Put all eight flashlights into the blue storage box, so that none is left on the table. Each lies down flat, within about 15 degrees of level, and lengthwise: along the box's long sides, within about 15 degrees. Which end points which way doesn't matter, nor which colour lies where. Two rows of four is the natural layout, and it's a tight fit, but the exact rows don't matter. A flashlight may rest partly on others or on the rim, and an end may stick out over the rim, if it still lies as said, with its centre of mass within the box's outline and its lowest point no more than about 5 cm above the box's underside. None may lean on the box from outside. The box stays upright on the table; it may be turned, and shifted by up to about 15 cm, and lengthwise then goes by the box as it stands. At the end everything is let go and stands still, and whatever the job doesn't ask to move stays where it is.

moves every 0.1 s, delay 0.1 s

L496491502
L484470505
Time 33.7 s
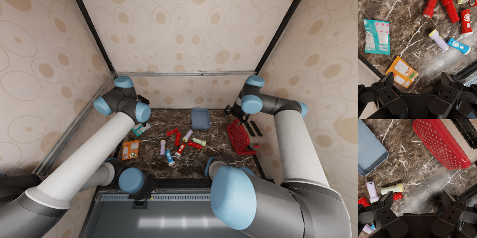C550 R589646364498600497576500435085 L437645360500600497577498436085

L467441508501500500500
L449413507502500500500
L436396502
L447415499
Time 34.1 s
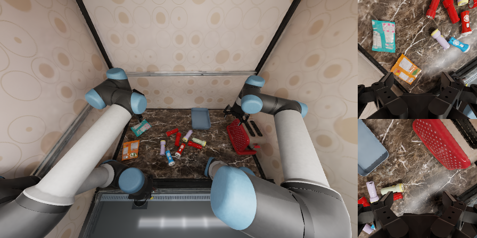C550 R589646364498600497576500435085 L429630362501600498577498436085

L448420493502500501500
L459438491
L471457492
L481473494
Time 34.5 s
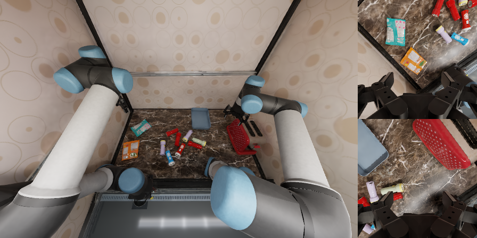C550 R589646364498600497576500435085 L418612361500600500577500436085

L489486496
L494494497
L497498498
L498500499
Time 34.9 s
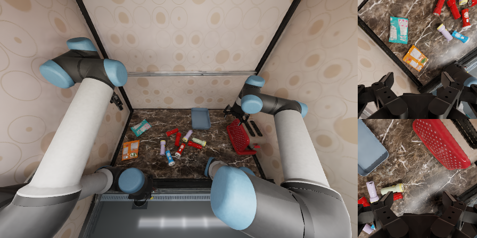C550 R589646364498600497576500435085 L415608360500600500577500436085

hold
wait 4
R499502501500498500500
R495508504500493500500
R489517508500485500500
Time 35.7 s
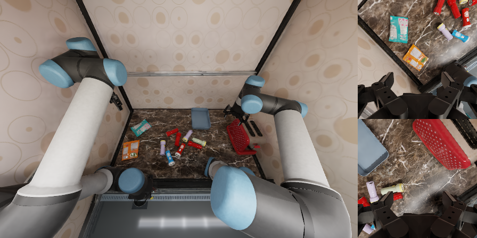C550 R589646364498600497576500435085 L415608360500600500577500436085

R481529513500476500500
R472541516501466500500
R463553518501457500500
R454563517501449500500
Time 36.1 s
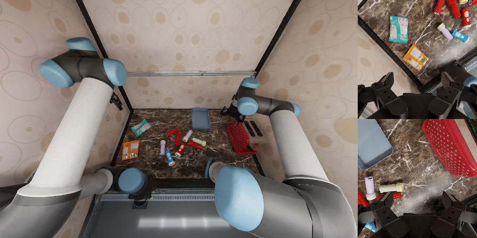C550 R585653368499600498588500453085 L415608360500600500577500436085

R445571513501442500500
R437577508501436500500
R432580500500433500500
R428582491500431500500
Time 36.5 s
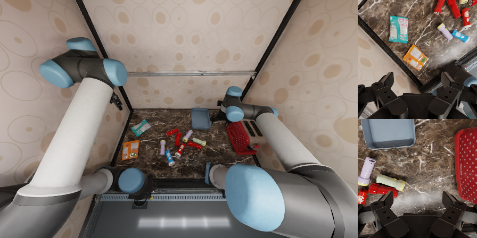C550 R571669372499600499600501501085 L415608360500600500577500436085

R427581482500430500500
R429579474500431500500
R433574467500434500500
R439568462500438500500
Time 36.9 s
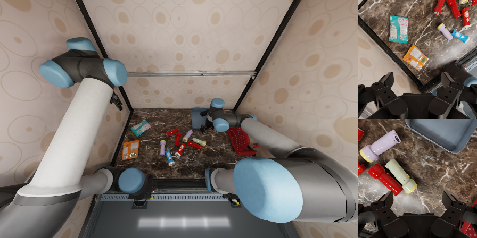C550 R554688368500600499583500556085 L415608360500600500577500436085

R447560460500444500500
R456551461500452500500
R466541465500461500500
R476530473500471500500
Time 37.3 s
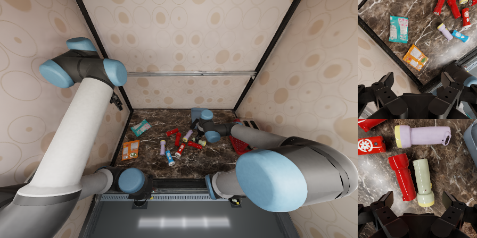C550 R541702359500600500550500586085 L415608360500600500577500436085

R485520481500481500500
R492512488500489500500
R496507492500495500500
R498505495
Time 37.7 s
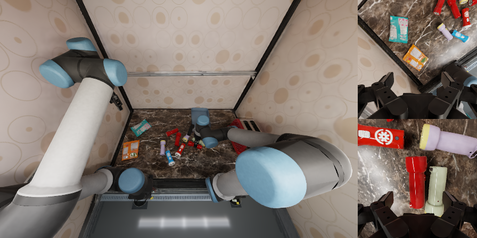C550 R538706356500600501537499593085 L415608360500600500577500436085

R499503496
R500503496
R500502497
R500502498
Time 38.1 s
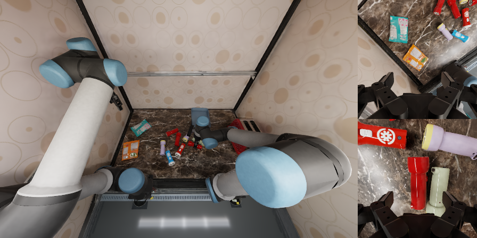C550 R538706355500600501536499593085 L415608360500600500577500436085

hold
hold
hold
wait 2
R500501500500499500463
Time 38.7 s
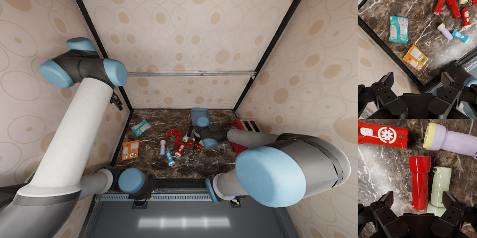C550 R538707354500600500536500593085 L415608360500600500577500436085

R500503500500499500463
R500504500500499500463
R500505500
R500506500500499500477
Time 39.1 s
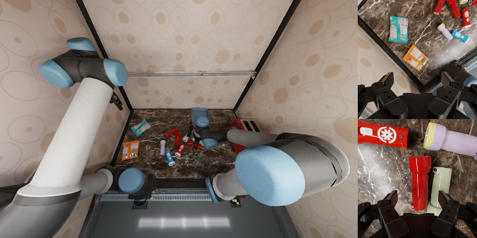C550 R538707355500600500536500593058 L415608360500600500577500436085

R500505500500499500490
R500506500
R500505500
R500505500
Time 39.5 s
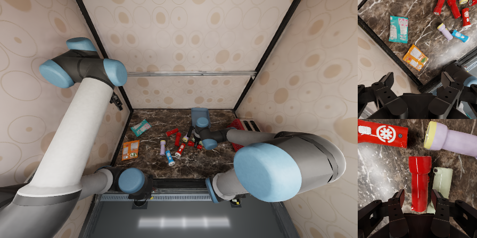C550 R538709355500600500535500594048 L415608360500600500577500436085

R500505500
R500505500
R500505499
R500505499
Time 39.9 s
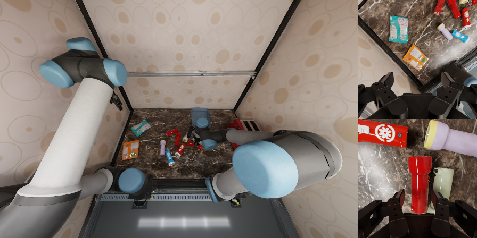C550 R538710355500600500535500594048 L415608360500600500577500436085

R500504499
R500504500
R500504500
R500504500
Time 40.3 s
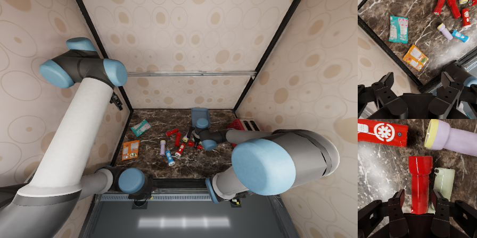C550 R538711355500600500535500594048 L415608360500600500577500436085

R500504500
R500504500
R500504500
R500503500
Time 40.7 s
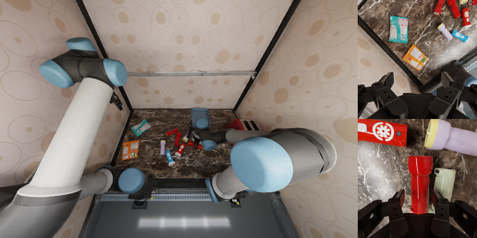C550 R538712355500600500535500594048 L415608360500600500577500436085

hold
hold
hold
hold
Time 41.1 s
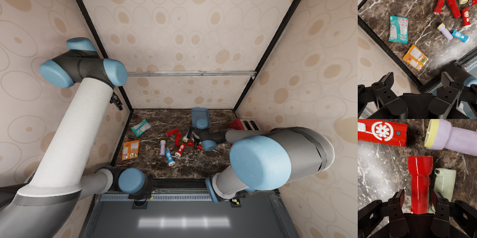C550 R538713355500600500535500594048 L415608360500600500577500436085

hold
R500506499
R500512499
R500513500
R500513500
R500511500
R500510500
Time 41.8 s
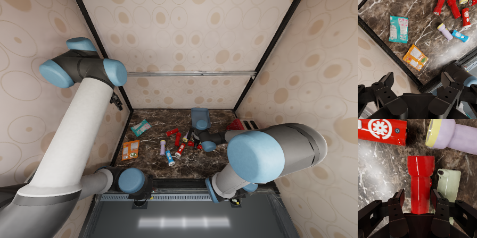C550 R538716355500600500535500594048 L415608360500600500577500436085

R500510500
R500507500
R500505500
R500502500500501500460
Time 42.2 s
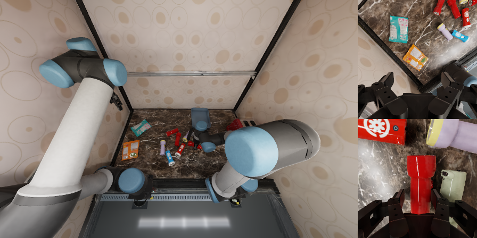C550 R538718354500600500535500594048 L415608360500600500577500436085

R500500500500501500460
R500500500500501500460
hold
R500500500500500500466
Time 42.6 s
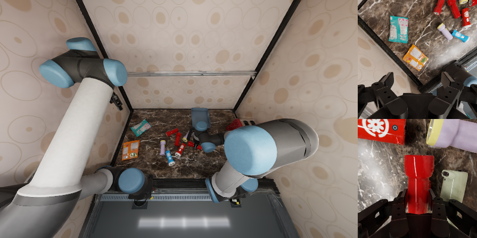C550 R538718354500600500535500594034 L415608360500600500577500436085

R500500500500500500466
R500494500500500500466
R500488500
R500482500
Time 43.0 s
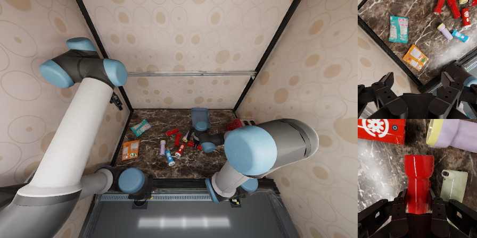C550 R538718354500600500535500594034 L415608360500600500577500436085

R499477501
R499474502
R499477502
R499477503
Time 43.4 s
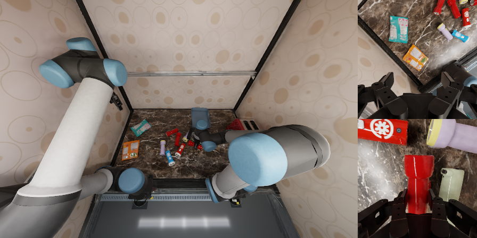C550 R538713354500600500536500593034 L415608360500600500577500436085

R499476503
R499475503
R499473503
R499473502
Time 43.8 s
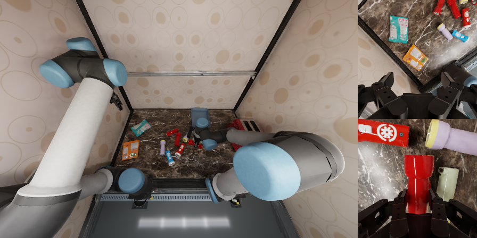C550 R538708354500600500536500593034 L415608360500600500577500436085

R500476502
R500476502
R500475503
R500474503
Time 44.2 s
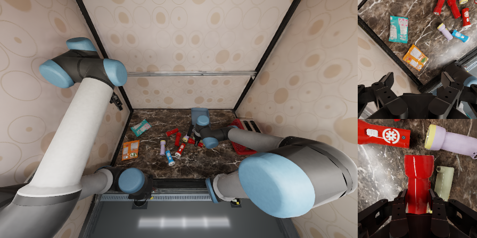C550 R538703354500600500536500593034 L415608360500600500577500436085

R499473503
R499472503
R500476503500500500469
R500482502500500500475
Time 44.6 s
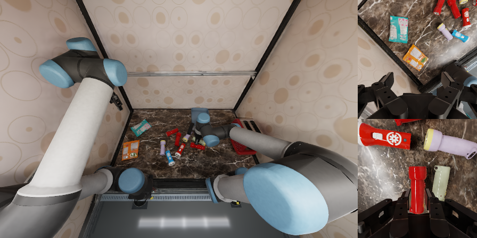C550 R538697354500600500535500593018 L415608360500600500577500436085

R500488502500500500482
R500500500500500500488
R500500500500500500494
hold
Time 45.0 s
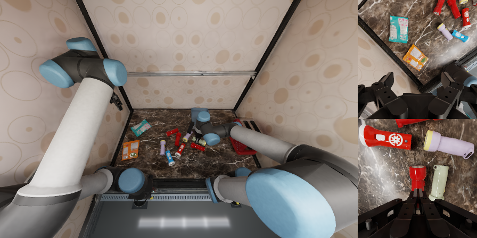C550 R538695354500600499536501593001 L415608360500600500577500436085

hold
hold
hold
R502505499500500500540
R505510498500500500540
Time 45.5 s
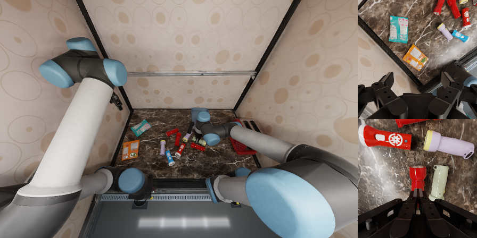C550 R538695354500600499536501593001 L415608360500600500577500436085

R506513498500500500540
R508516497500500500540
R509518497501500500533
R508517497501500500520
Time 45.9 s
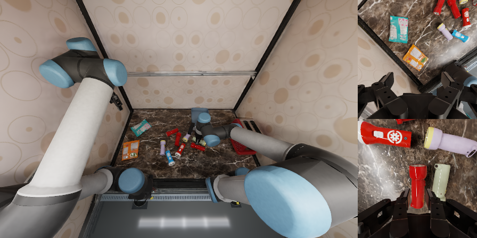C550 R539699353500600499535501594041 L415608360500600500577500436085

R509519497501499500507
R509520497500499500507
R509518497
R510519497
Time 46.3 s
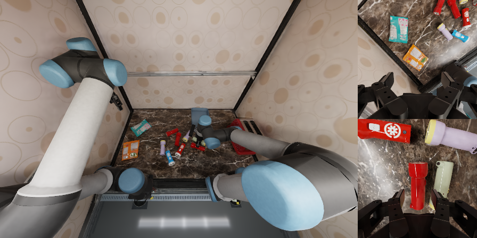C550 R541703352500600500535500594048 L415608360500600500577500436085

R510519496
R509518497
R507519498
R504521499
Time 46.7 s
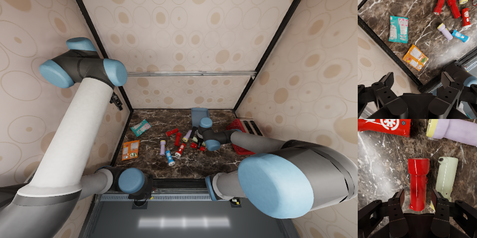C550 R543707352500600499535500594048 L415608360500600500577500436085

R503518499
R502519500
R501520500
R501517500
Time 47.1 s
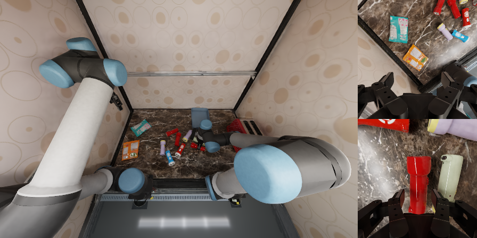C550 R544712351500600499535500594048 L415608360500600500577500436085

R501519500
R501520500
R501518500
R501513500
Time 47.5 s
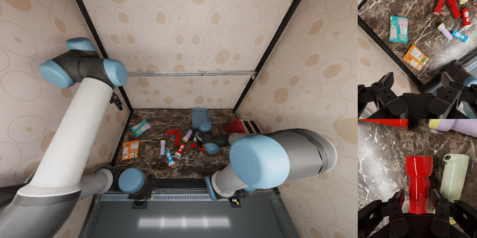C550 R544717351500600499535500594048 L415608360500600500577500436085

R501508500
R501504500501500500460
R501501501501500500460
R501500501501500500460
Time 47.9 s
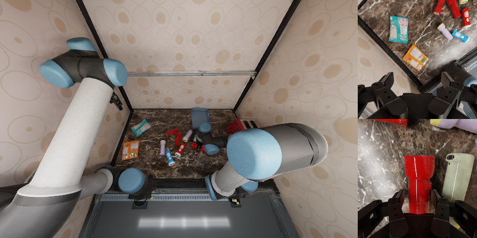C550 R544718351500600500535500594048 L415608360500600500577500436085

hold
R500500500500500500466
R501498500500500500466
R501492500500500500466
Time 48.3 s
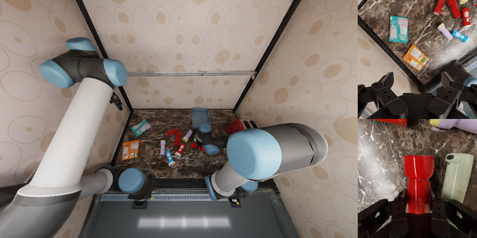C550 R544718351500600500534500594034 L415608360500600500577500436085

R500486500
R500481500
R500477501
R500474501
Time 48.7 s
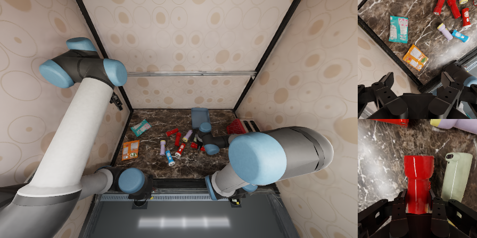C550 R544716351500600500534500594034 L415608360500600500577500436085

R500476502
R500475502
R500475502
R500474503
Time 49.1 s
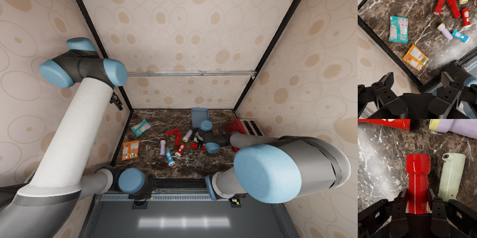C550 R544710351500600500534500594029 L415608360500600500577500436085

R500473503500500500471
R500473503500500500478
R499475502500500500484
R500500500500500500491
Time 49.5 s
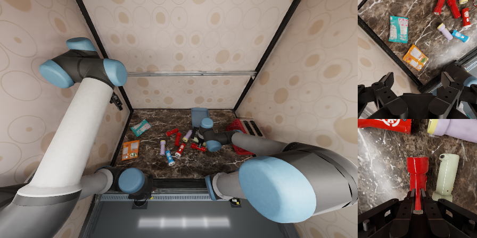C550 R544705351500600499534500594003 L415608360500600500577500436085

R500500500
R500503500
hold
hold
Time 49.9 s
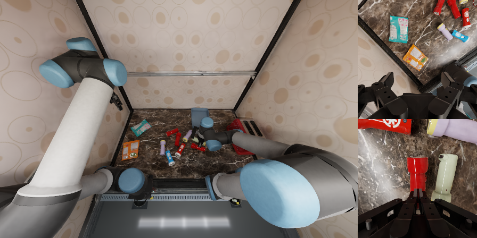C550 R544705351500600500534500594001 L415608360500600500577500436085

hold
hold
R501502500500500500540
R502504499500499500540
R502506499500499500540
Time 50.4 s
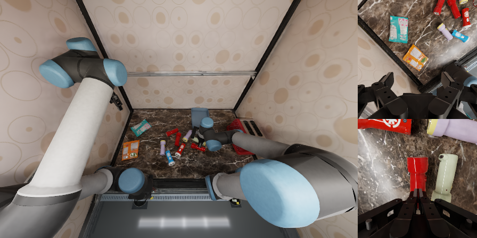C550 R544705351500600500534500594001 L415608360500600500577500436085

R502507499500499500540
R502508500500500500535
R501508500500500500522
R501511500500500500509
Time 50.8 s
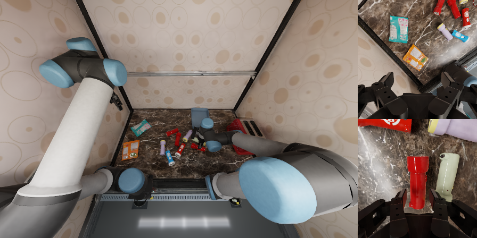C550 R544707351500600500534500594041 L415608360500600500577500436085

R500513500500500500509
R500514500
R500514500
R500513500
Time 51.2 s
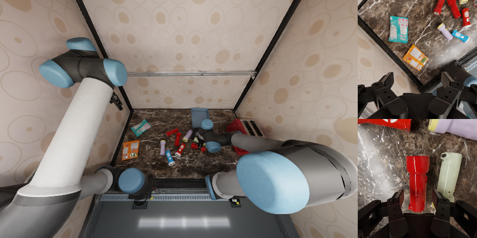C550 R544710351500600500534500594050 L415608360500600500577500436085

R500512500
R500511500
R500511500
R500510500
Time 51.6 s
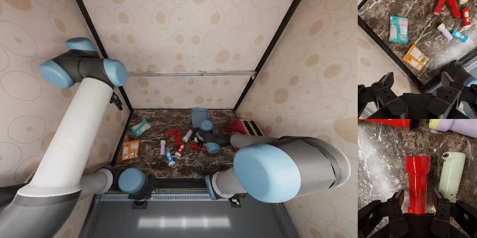C550 R544712351500600500534500594050 L415608360500600500577500436085

R500509500
R500508500
R500507499
R500506499
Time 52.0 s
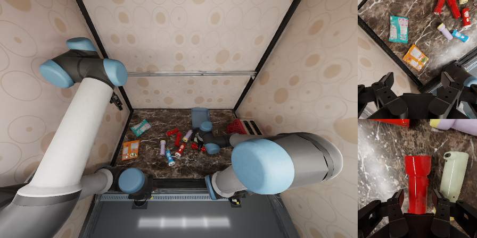C550 R544715351500600500534500594050 L415608360500600500577500436085

R500506499
R500505500
R500505500
R500505500
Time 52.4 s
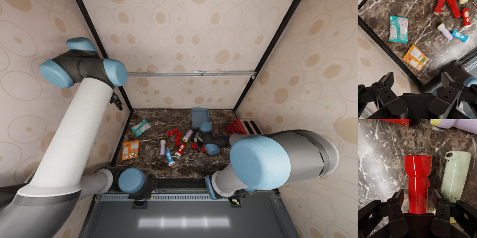C550 R544716351500600500534500594050 L415608360500600500577500436085

R500505500
R500505500
R500505500
R500504500
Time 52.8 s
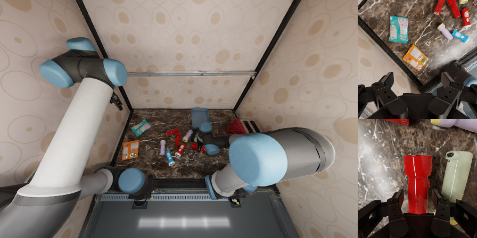C550 R544717351500600500534500594050 L415608360500600500577500436085

R500504500
R500504500
R500504500
R500504500
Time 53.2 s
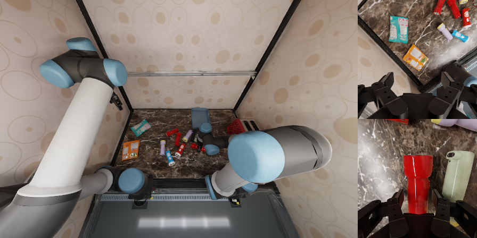C550 R544718351500600500534500594050 L415608360500600500577500436085

R500503500
R500502500
R500501499500500500460
R500501499500500500460
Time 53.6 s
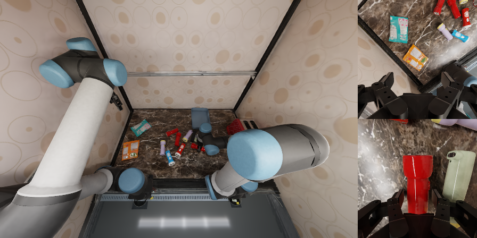C550 R544718351500600500534500594050 L415608360500600500577500436085

R500501500500500500460
hold
R500500500500500500464
R500498499500500500466
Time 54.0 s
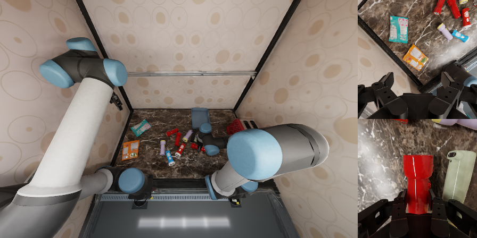C550 R544719351500600500534500594034 L415608360500600500577500436085

R500498499500500500466
R500498499500500500466
hold
hold
hold
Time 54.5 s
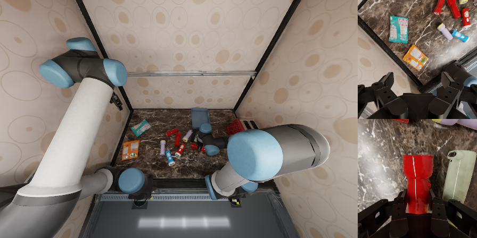C550 R544718350500600500534500594034 L415608360500600500577500436085

hold
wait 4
R500498501
R500495501
R500492501
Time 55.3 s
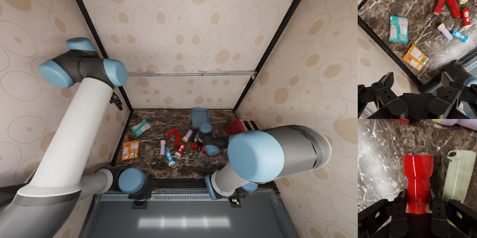C550 R545718350500600500534500594034 L415608360500600500577500436085

R500490501
R500488502
R500487502
R500490502
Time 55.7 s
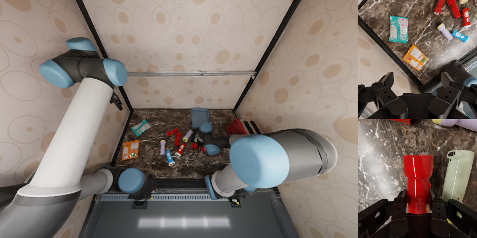C550 R545716350500600499534500594034 L415608360500600500577500436085

R500493502
R500495502
R500497503
R500498503
